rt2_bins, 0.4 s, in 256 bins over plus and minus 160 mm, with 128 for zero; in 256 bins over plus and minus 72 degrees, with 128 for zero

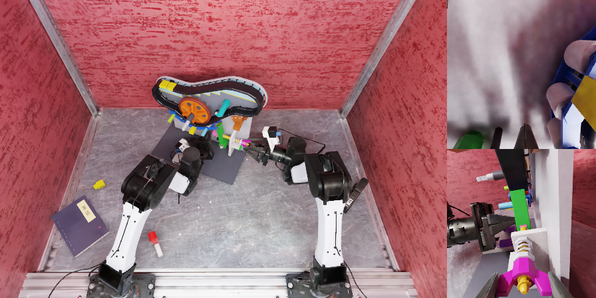R 479 -107 109, 38 93 -1, 91 -38 -15, 45. L 533 52 103, 95 -31 0, 11 33 94, 0. Camera -132 21 962, 57 -3 -82, -1 -100 3

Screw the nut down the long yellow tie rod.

0 128 128 128 128 129 129 255 128 128 128 128 128 128 255
